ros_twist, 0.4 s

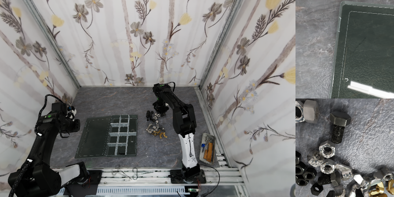R 389 -161 86, -6 2 -100, -76 -65 3, 20. L 238 365 162, 32 5 -95, 16 -99 0, 20. Camera -130 -74 887, 64 0 -77, -1 -100 0

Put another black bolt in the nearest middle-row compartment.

right_twist: {linear: {x: 0.024, y: -0.024, z: -0.017}, angular: {x: 0.01, y: -0.01, z: -0.19}}
right_gripper: {position: 0.020}
left_twist: {linear: {x: 0.000, y: 0.000, z: 0.000}, angular: {x: 0.00, y: 0.00, z: 0.00}}
left_gripper: {position: 0.020}
